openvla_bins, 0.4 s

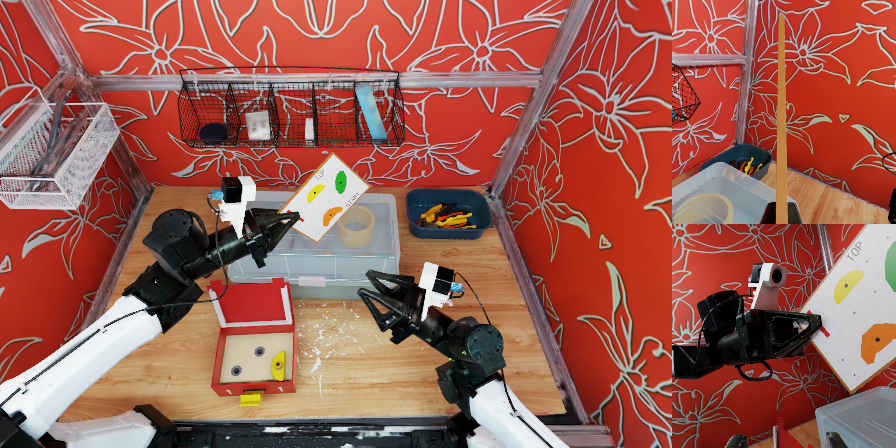R 57 102 619, -83 -56 -4, 35 -57 74, 36. L -77 -13 640, 88 -42 23, 45 57 -69, 4. Camera 877, -1 -64 -76

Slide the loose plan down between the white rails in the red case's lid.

129 135 127 168 159 102 109 114 144 129 160 107 170 0
